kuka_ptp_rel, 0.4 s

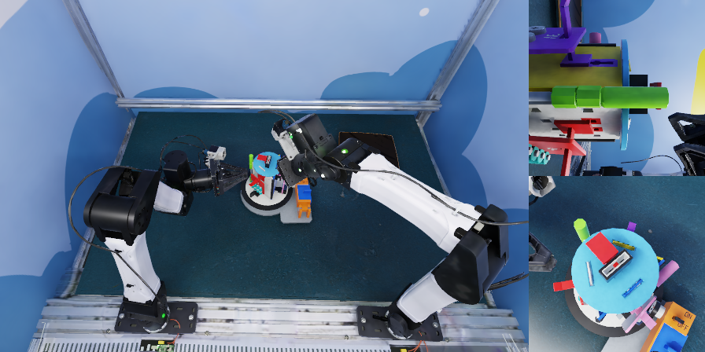R joints 44 92 83 -41 4 5, 334 -16 230, 52 38 -77, 58 -81 0, 30. L joints -7 111 41 64 71 -86, 359 101 154, 21 -98 -3, 3 -3 100, 13. Camera -123 27 847, 57 2 -82, 2 -100 0

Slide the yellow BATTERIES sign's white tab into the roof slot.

R: GRIP(29.9)
L: PTP_REL {A1 0.11, A2 -0.33, A3 -0.10, A4 0.29, A5 0.39, A6 -0.36}
